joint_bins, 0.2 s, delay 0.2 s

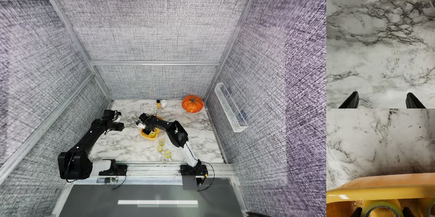R joints 50 127 99 -45 -5 -17, 308 81 35, 11 28 -95, 92 -39 0, 42. L joints 0 74 57 -50 4 7, 296 294 138, 40 -6 -91, -14 -99 0, 56. Camera -123 -70 878, 65 0 -76, 0 -100 0

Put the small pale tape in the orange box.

128 128 129 127 129 128 79 128 128 128 128 128 128 152
